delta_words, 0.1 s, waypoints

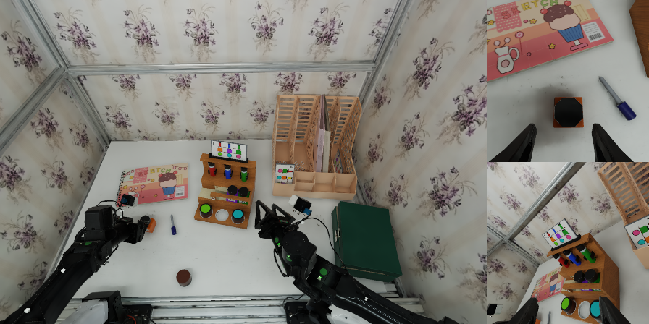R 67 631 366, -31 9 94, 74 64 19, 57. L -366 788 396, 15 70 70, 98 0 -21, 56. Camera 873, 0 76 65, 100 0 0

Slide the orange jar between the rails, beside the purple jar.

R right 0 tipaway 0 open 1 L right 5 down 23 away 17 tipnear 1 cw 1 open 1
